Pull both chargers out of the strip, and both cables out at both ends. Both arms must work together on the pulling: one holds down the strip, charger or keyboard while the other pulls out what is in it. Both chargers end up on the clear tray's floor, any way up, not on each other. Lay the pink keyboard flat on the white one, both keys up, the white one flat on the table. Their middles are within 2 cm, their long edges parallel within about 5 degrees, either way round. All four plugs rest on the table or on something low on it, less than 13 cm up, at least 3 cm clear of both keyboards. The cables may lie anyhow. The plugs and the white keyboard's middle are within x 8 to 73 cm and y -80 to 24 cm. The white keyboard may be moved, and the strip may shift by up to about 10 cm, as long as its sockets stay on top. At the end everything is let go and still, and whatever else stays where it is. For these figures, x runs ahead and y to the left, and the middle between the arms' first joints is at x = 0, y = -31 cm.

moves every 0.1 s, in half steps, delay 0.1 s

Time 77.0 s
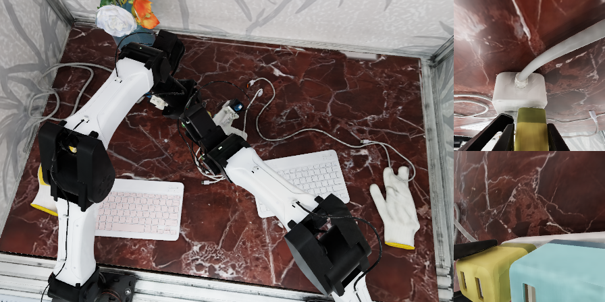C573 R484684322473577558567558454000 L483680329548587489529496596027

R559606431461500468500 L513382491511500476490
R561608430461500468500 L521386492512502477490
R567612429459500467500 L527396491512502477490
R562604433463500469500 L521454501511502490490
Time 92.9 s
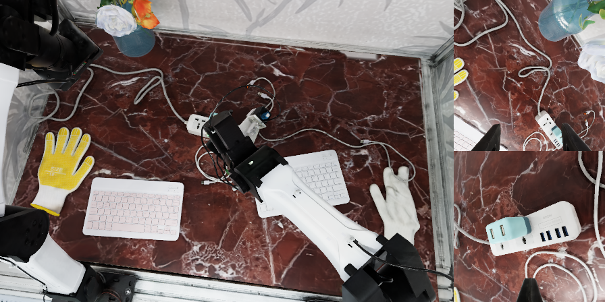C573 R499671309477580555569553452000 L433624333499591542570470565053

L577536532496484469500
L578534533496484469500
L574530533496484469500
L575530527495482471500
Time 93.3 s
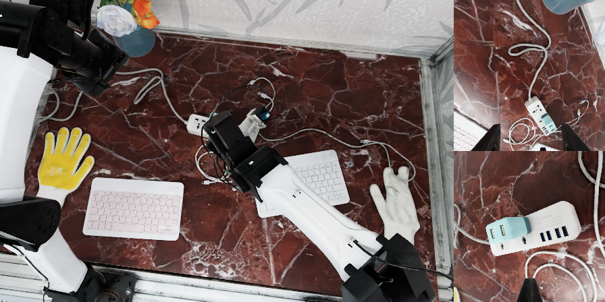C573 R499671309477580555569553452000 L446635333511595530562469573053

L576530522492480471500
L574530521493482474500
L576536518488480474500
L576540515486480474500
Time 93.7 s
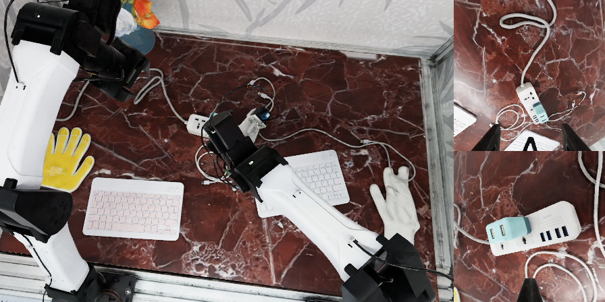C573 R499671309477580555569553452000 L456643332521596520553472580053

L569532515487480475500
L572536510483480478500
L575538505482478477500
L569532506486480481500
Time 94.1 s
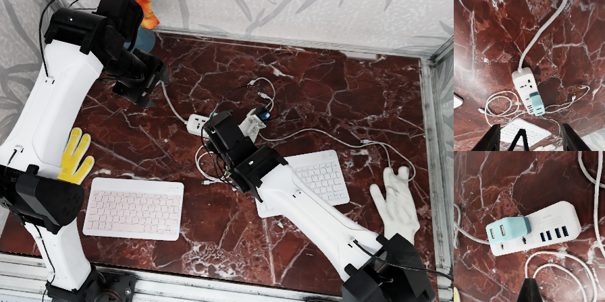C573 R499671309477580555569553452000 L464650330528595510545478587053

L573534501481480481500
L575536501481478481500
L566530504485480483500
L568534501482480484500
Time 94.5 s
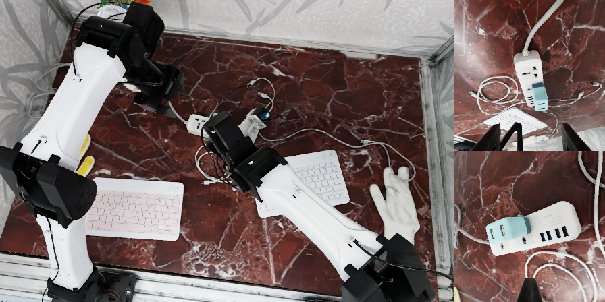C573 R499671309477580555569553452000 L473657326535594498536489592053

L569534504482480484500
L558530509485482486500
L553532517490484489500
L549528524496488491500
